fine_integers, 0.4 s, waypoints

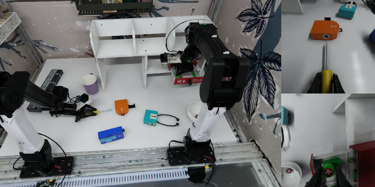R 347 -294 191, 23 20 -95, 97 -9 21, 24. L 257 141 20, 12 -87 -49, -99 -14 1, 19. Camera -227 -69 712, 65 -5 -76, -8 -100 -1
34698,-29405,19063,22677,21113,4805,2361,25700,14121,2046,16991,-14719,9896,1856

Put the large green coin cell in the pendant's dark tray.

33894,-21409,19101,22312,21172,5729,1780,25692,14121,2037,16976,-14744,9889,0
